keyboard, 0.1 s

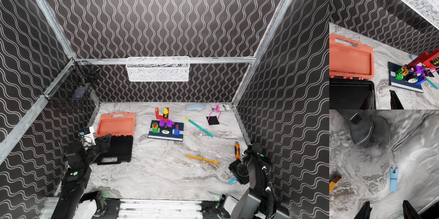R 354 802 227, -1 100 6, 48 6 -88, 43. L -320 651 383, 29 27 92, 85 -51 -12, 24. Camera 870, -2 75 66, 100 3 0

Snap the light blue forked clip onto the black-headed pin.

R> x1
